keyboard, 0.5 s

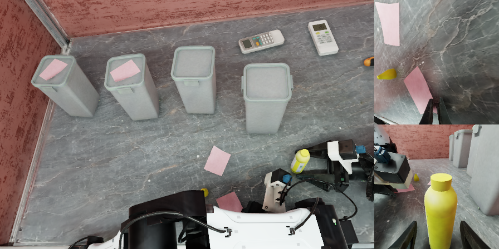R 163 661 228, -98 8 17, 17 1 99, 56. L 28 681 123, -40 82 41, 80 53 -27, 5. Camera 697, -14 87 47, 99 16 0

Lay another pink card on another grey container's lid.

L> a4 r19 s1 x5
